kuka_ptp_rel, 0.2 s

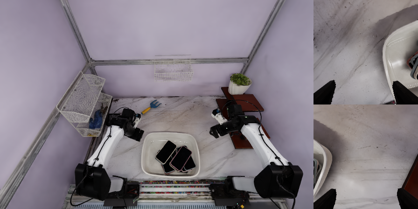R joints -1 76 67 -59 -10 -23, 297 -276 179, 37 17 -91, 42 -91 0, 89. L joints -11 76 67 -62 3 11, 279 239 167, 29 -11 -95, -39 -92 -1, 89. Camera -130 83 911, 66 2 -75, 0 -100 -2

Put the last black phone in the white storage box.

R: GRIP(89.0)
L: PTP_REL {A1 6.80, A2 0.83, A3 0.85, A4 0.48, A5 2.60, A6 4.33}
L: GRIP(89.0)
